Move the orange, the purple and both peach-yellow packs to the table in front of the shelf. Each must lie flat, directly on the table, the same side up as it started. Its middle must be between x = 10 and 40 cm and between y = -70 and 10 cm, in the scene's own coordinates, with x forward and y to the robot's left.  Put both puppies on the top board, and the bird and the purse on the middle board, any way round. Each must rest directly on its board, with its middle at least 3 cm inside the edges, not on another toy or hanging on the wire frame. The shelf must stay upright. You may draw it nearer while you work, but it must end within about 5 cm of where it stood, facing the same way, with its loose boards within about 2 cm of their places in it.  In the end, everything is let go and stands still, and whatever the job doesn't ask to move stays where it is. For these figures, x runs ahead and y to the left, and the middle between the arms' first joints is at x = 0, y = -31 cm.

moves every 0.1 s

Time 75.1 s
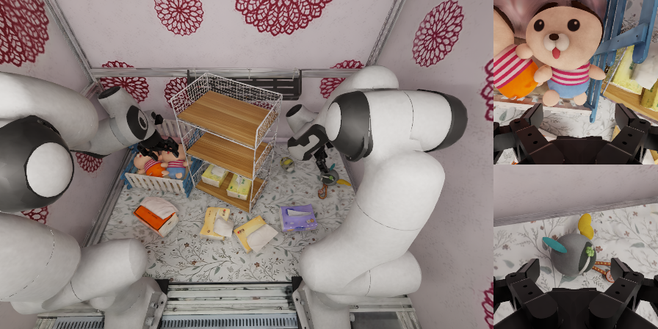C549 R593691412557582490484499401085e563561329 L420669406521597509598479500085e414551296

hold
hold
R513513499 L496513502502501495500
R526525498 L493526503504501489500
R533538498 L487543505506501483500
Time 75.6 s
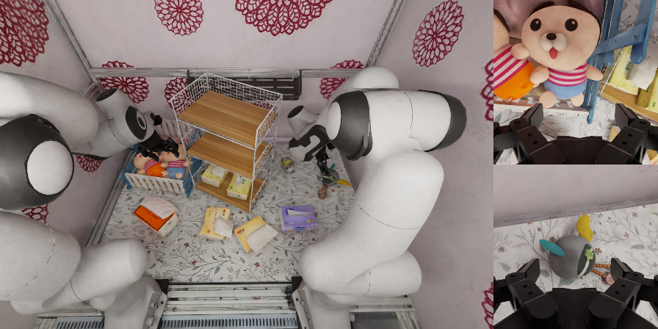C549 R596693411557582489483498401085e564562331 L421671406527596510596473500085e413551298

R536546500 L480557507508501479500
R526548502 L484561509507501483500
R516547504503500500500 L491560511506501488500
R506540507504500499500 L503554513504501495500
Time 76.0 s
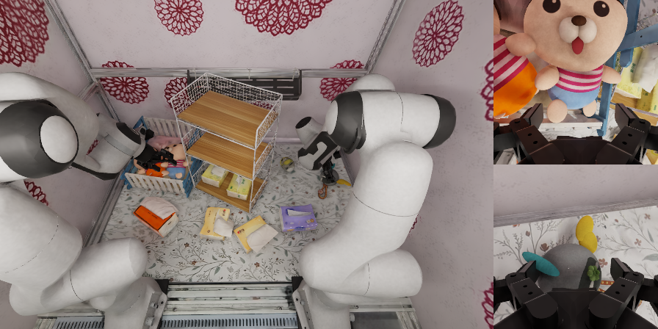C549 R604706410556582487484496401085e568567338 L417686406544589515590456499085e408554310

R502534508504500499500 L513548517503502498500
R501522507504499499500 L515539518503501500500
R502513507505499499500 L515533517503501501500
R501507506505499499460 L509524513503501501500
